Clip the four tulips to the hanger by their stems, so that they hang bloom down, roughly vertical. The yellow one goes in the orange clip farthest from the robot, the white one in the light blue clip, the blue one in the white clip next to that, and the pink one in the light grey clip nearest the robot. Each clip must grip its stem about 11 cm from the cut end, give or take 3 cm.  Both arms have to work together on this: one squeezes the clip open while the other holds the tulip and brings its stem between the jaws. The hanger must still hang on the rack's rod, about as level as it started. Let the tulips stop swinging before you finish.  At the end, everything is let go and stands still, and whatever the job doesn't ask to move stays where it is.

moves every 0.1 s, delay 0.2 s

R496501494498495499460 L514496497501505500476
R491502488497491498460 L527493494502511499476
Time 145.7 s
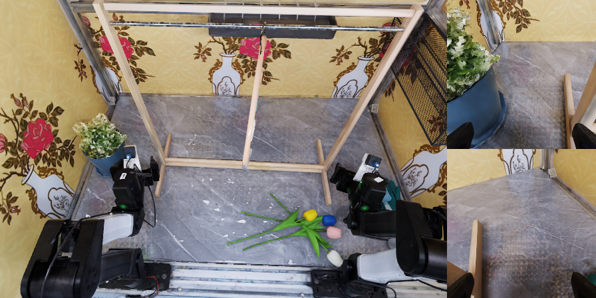C555 R605689362523538590595512470092 L425679363478527594597510520092

R485503483495486496460 L539489492504516498487
R481505482494483495471 L544487493504519498500
R481507484494483495481 L540491495503517498500
R478510484493482495495 L541492497502518498500
R475512483492480495500 L543492499502519498500
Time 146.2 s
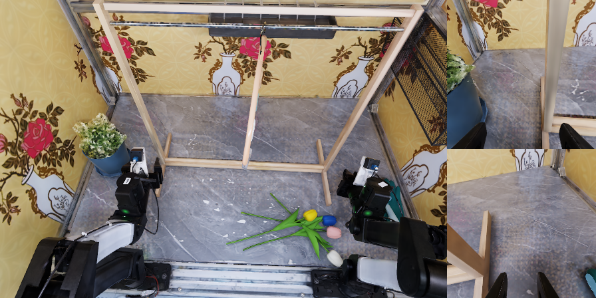C555 R602688358515539591598509480027 L436675361492523597599508506068

R476510484493482496500 L540491499502518498500
R475510484493482496500 L541485503502518498500
R474511484492481496500 L542479507503518497500
R474511485492482496500 L541475511504518497500
R474510486493482496500 L542473514504518497500
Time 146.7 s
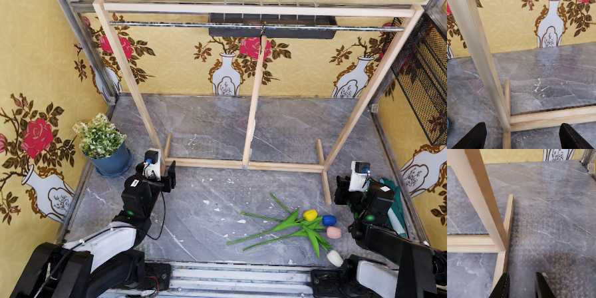C555 R594689353499544590600503500024 L450674360514522596599506484068

R473509487493481496500 L542476515503519498500
R473507487494481496500 L544475516503520498500
R473504489494481496500 L543473519503520498500
R473500491495481496500 L543473520502520498500
R474498492496481496500 L543474521502520499500
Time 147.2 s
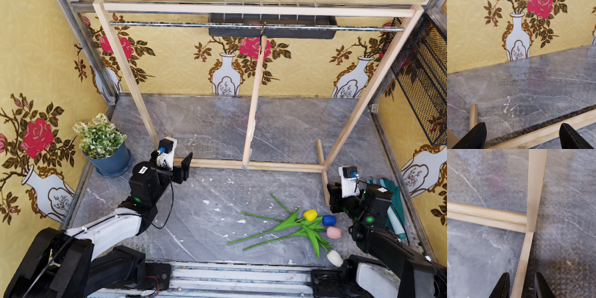C555 R586693348484552584598499520024 L465666365535519592593504464068

R480497494497486497500 L533480514502516499500
R481498493497486497500 L533482514502516499500
R480497492496485497500 L534482517501517499500
R477496492496483497500 L539477523502518499500
R481495494498486498500 L531479517502515499500
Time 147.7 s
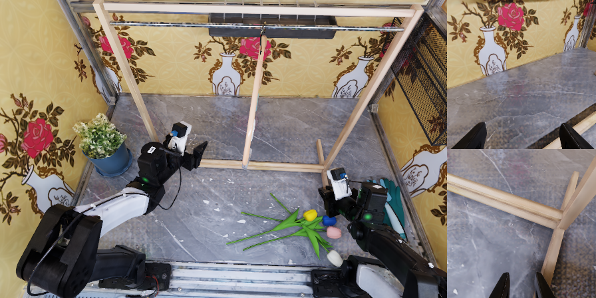C555 R579694345472558576593497537024 L478659372552517583584502446068

R481496492497485498500 L530481516502516499500
R480497491497485498500 L531482519502517499500
R477495491496483498500 L535479525502519499500
R481495493497486499500 L527483517502515499500
R481496491496485499500 L526482516502516499500
